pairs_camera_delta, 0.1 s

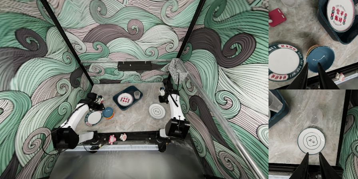R 276 115 804, -3 37 93, 100 -8 6, 27. L -324 198 820, 25 41 88, 97 -9 -23, 26. Camera 894, -1 -65 -76

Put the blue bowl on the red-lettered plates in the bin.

R: position x=+0 y=+0 z=+0 rotation rx=+0.1 ry=+0.0 rz=+0.0 grip=+1 | L: position x=-11 y=+5 z=-9 rotation rx=+1.5 ry=-2.2 rz=+0.7 grip=+1
